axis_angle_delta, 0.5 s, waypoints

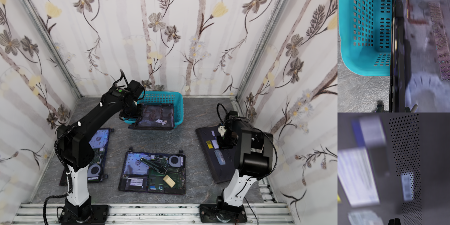R 307 -373 47, 0 -3 -100, 7 -100 3, 0. L 422 112 191, 34 -1 -94, -1 -100 1, 22. Camera -131 -60 885, 64 -1 -77, 0 -100 1

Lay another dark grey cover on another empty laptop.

right position: 0.6 0.0 2.3; rotation: 0.47 -0.83 0.30 2.5
left position: 0.0 0.0 0.0; gripper: 2.2
